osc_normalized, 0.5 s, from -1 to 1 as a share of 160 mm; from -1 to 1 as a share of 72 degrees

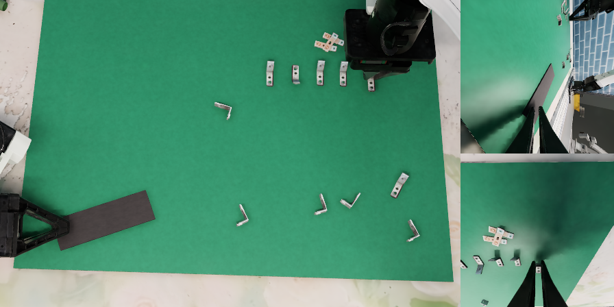R 395 -261 26, -5 -3 -100, -4 -100 3, 7. L 197 132 19, 8 -85 -52, -18 -52 83, 6. Camera 1 -3 854, 32 -8 -94, -4 -100 7

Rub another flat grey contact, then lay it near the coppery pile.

[0.002, -0.003, -0.002, -0.005, 0.000, 0.000, 1.00, -0.002, -0.003, 0.000, 0.000, 0.000, 0.000, 0.84]
